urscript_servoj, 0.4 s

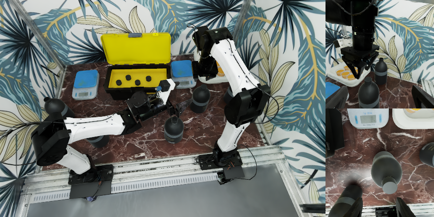R joints 12 98 108 -92 3 15, 320 -244 244, 13 -2 -99, -5 -100 1, 46. L joints -64 88 52 41 3 -1, 210 -136 302, 38 -92 7, -92 -38 3, 90. Camera -181 -28 852, 51 -4 -86, -10 -99 -2
servoj([0.2035, 1.7067, 1.8852, -1.6011, 0.0567, 0.2603]) # right
rq_move(124) # right
servoj([-1.1196, 1.5437, 0.9031, 0.7223, 0.0607, -0.0102]) # left
rq_move(0) # left

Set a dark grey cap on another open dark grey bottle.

servoj([0.3169, 1.7509, 1.9794, -1.5092, 0.0210, 0.1348]) # right
rq_move(123) # right
servoj([-1.2722, 1.4127, 0.6341, 0.8696, -0.1991, 0.0190]) # left
rq_move(1) # left
